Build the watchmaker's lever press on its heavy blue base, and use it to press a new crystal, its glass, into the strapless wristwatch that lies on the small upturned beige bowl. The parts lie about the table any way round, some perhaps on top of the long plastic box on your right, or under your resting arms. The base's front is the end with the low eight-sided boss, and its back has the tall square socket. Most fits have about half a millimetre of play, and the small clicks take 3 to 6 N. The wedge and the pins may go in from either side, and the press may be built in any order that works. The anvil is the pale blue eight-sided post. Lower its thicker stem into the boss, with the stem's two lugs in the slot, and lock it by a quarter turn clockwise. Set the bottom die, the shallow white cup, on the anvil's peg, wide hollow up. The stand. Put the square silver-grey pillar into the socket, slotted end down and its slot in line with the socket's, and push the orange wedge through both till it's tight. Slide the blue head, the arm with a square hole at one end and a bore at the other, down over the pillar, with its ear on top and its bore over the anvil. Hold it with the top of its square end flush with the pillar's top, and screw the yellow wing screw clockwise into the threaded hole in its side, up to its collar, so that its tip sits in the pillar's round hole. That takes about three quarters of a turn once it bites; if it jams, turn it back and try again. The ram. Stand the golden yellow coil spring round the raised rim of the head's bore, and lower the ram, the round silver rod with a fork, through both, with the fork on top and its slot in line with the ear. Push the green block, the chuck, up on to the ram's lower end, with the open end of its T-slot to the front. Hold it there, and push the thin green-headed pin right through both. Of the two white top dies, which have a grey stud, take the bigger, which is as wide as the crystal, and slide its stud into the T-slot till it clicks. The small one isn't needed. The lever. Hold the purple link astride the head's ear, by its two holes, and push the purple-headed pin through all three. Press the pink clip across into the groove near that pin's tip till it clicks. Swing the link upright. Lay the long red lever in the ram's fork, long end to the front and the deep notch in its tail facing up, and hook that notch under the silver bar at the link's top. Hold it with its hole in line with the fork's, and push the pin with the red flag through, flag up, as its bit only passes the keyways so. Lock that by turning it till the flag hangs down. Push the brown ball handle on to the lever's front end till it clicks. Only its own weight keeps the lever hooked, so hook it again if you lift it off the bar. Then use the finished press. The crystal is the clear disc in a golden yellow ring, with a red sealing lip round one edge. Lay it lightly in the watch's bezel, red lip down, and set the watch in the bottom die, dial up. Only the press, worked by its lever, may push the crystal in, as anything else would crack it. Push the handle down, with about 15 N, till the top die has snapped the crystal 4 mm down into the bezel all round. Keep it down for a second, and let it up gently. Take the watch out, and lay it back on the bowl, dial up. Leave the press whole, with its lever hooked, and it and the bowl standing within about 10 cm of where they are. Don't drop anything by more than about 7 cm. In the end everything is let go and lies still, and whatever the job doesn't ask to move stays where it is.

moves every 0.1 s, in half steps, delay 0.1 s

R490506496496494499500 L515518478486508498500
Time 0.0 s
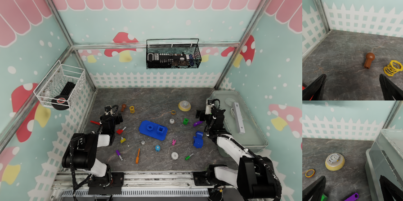C551 R591678375509535593599492493093 L432697380485534593598497518093

R479514491491490497500 L529534455472516498500
R479512491491490497500 L527530457473516496500
R474508489493488496500 L535522445473520496500
R474504489493486496500 L545524435469524495500
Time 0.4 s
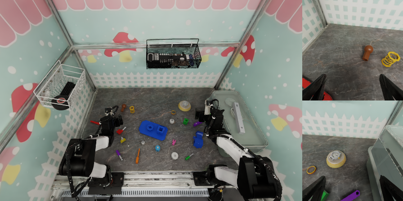C551 R589681375507539592600491496093 L434699376489543590599497514093

R473500488494486494500 L551524427469526495500
R469500487494484494500 L553518421466528495477
R466500487494482494500 L556520415463530495477
R469498489496484496500 L550520421463528495487
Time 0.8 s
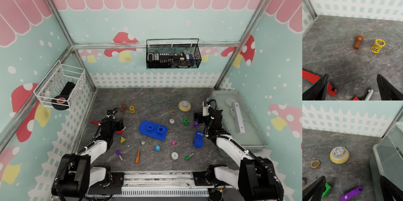C551 R586682373503542591599489502093 L441699366500553585600495503077

R464502485493482496500 L552514420466530495500
R459504483491480495500 L553510418466532495500
R460502484491480495500 L551498429472528495500
R449502479487476493478 L552488431474530495500
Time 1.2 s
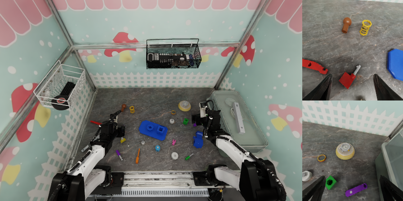C551 R582684371497546589599488509093 L447701356511564576599491493071

R437504473486470492478 L553486427472530495500
R439498475487470493487 L547488434474526495500
R433496472486468492500 L549486431474528495500
R427498469484466490500 L552486425473528494500
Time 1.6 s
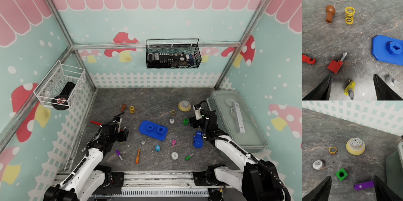C551 R572687366487554583596486525072 L456699345524572565597486479071

R434494473487470493500 L547486434479526493500
R433498469486468492500 L547482434477524492500
R430502466483466492500 L545482432476524491500
R437498470486470495500 L541482442480520492500
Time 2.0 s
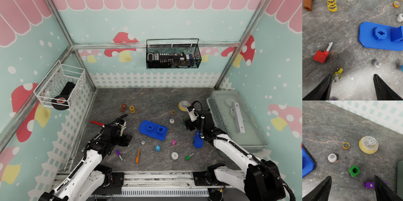C551 R562688362477561575590484541072 L463698335534578552593481468071

R431504471484468493500 L545478438479522491500
R431510468483468492500 L549480431476524491500
R436508472483470492500 L545478438479522491500
R434506470483468492500 L547478434476522491500
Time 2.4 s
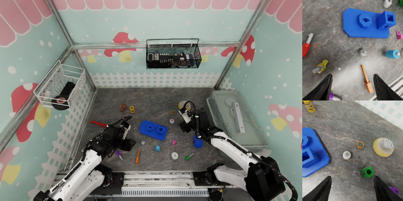C551 R551689357468568566582485556072 L470697326542582539588475459071

R433508469481466493500 L548480430473524491500
R440508473484468493500 L545480438476522491500
R433514469481464493500 L547478437477522489500
R429516468480460492500 L548480435476522491500
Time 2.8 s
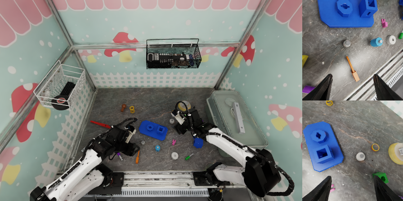C551 R541691353461574554571487569072 L477695316549584524581467452071

R441510475484468493500 L538480448483518492500
R446512476484466493500 L530478463487514493500
R456514477483468495500 L522482474491510495500
R453516480483468495500 L521482475493510496500
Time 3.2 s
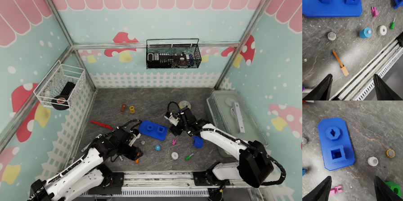C551 R533694351457580542559490580072 L483695309552585512576461448071

R457516481483468495500 L517480483496508496500
R464516482486472495500 L511482491497504494500
R471512487489476497500 L507482496
R476512488489480497500 L507484496
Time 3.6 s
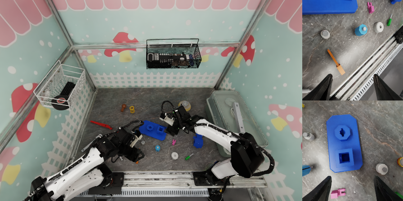C551 R527697350455584530548494587072 L484695307552585508574459446071

R480508489490482499500 L506484497
R481506493493486499500 L506484497
R482506496493488499500 L506486497
R483508498493488499500 L503490497
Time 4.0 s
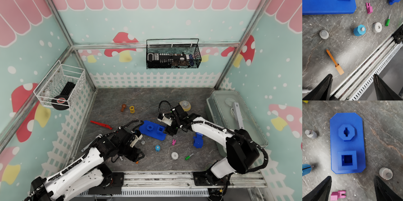C551 R525699349455586525543496590072 L485693307554584508573458446071

R484506499492490500500 L500496497
R489502495493492502500
R493498493496494502500
R493496493496494502500
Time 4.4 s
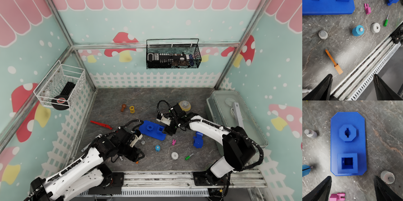C551 R524700350455587523541497591072 L485693306554584507573458446071

R494496494496496502500
R494496494496496502500
R494498494
R497502494
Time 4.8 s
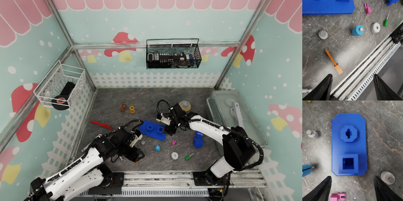C551 R523700350454586521539498592072 L485693306554584507573457446071

R498502496
hold
hold
hold
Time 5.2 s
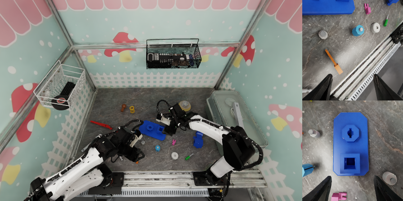C551 R523700349454587520539499592072 L485693306554584507573457446071

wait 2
R483514506503500503500
R472524512
R472526512504502504500
R476526513503504506500
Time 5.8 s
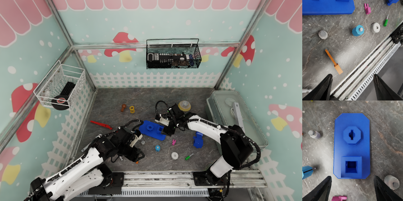C551 R521701349454587519537499593072 L485693306554584507573457446071

R482522513504504504500
R485528510
R489530503
R496526502500504500500
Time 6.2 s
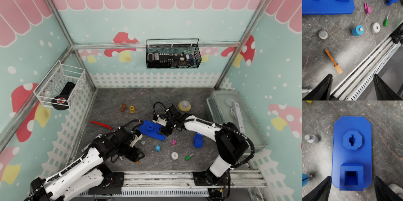C551 R517705350452586519536499593072 L485693306554584507573458446071

R499526501499506499500
R503528500497506497500
R501532499497504497500
R504530498
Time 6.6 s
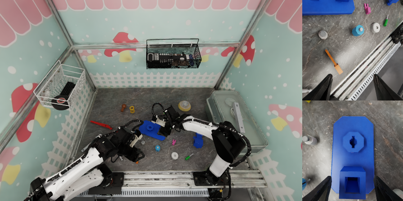C551 R515707351452586519536500593072 L485693306554584507573458446071

R504522498
R507518498
R507514498
R507514498
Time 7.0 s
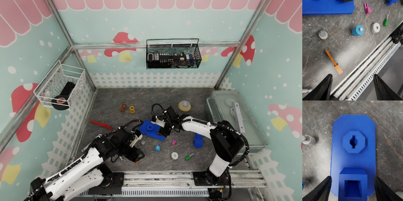C551 R515709351452586519536500593072 L485693306554584507573458446071

R508516497497504497500
R508516497497506497500
R507514498
R506508500
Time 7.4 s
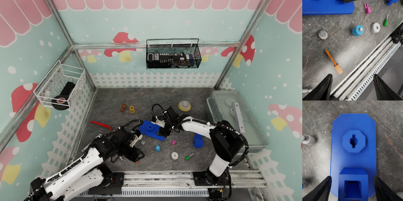C551 R515710350452586518537501593072 L485693306554584507573458446071

R503504503
hold
hold
R501500499501498499460
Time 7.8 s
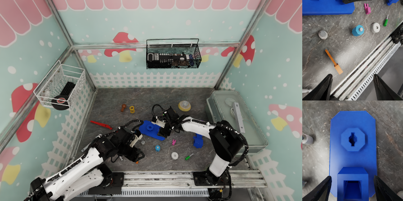C551 R516711350453586519538501592072 L485693306554584507573458446071

R501502496501494499460
R506502494500484497477
R508502494500474497488
R513502501500460497488
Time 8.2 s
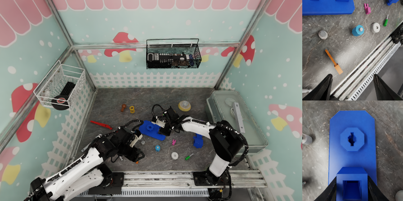C551 R516711351453586519538500592044 L485693306554584507573458446071

R514500505500446497488
R517500511498442496490
R519500512500440497490
R517500511500440497490
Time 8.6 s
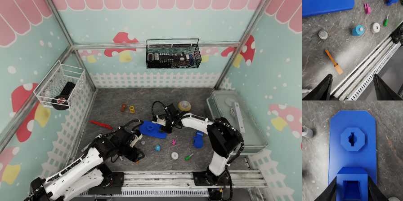C551 R517711354451587511522500598044 L485693306554584507573458446071

R517500508499440499490
R516498507497440497490
R517498505498440496490
R517498502497440497490
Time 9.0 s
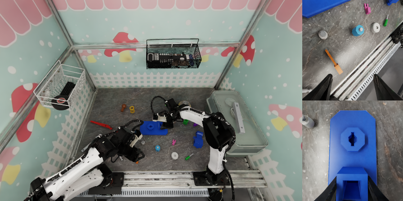C551 R518711359450587500500500600044 L485693306554584507573458446071

R516498501497440497490
R514496502499444499490
R514496500499452499490
R514496497499458499490
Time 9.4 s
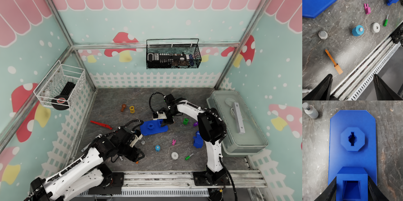C551 R518711364451587489479500598044 L485693306554584507573458446071

R513496495499466499490
R513496498500472500490
R510496501500476500490
R511496500500480500490
